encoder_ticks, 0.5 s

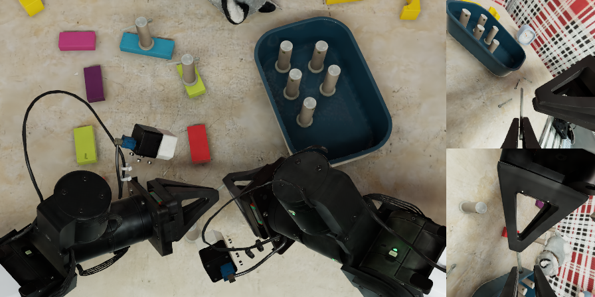R joints 55 68 41 -12 3 -78, 212 -14 166, 49 62 -61, 52 35 77, 15. L joints -43 67 18 29 22 -34, 204 23 144, 38 -87 -32, -59 -49 64, 3. Camera -2 0 853, 36 0 -93, 0 -100 0
2679,2817,2519,1913,2082,1164,15,1554,2805,2249,2379,2296,1657,3

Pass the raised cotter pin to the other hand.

2362,2780,2378,2024,1517,1395,16,1605,2870,2311,2265,2453,2030,0
